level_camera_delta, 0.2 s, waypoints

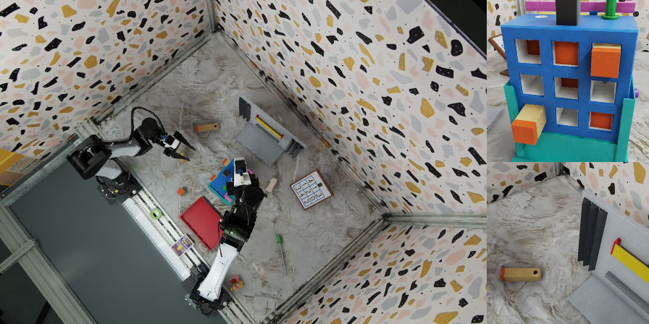R -9 1111 162, -11 46 88, 99 0 13, 10. L -209 1334 243, 87 4 -49, -49 0 -87, 43. Camera 1508, 0 99 16, 100 0 0

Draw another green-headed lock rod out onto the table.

R501501499499501500490 L500500500500500500501
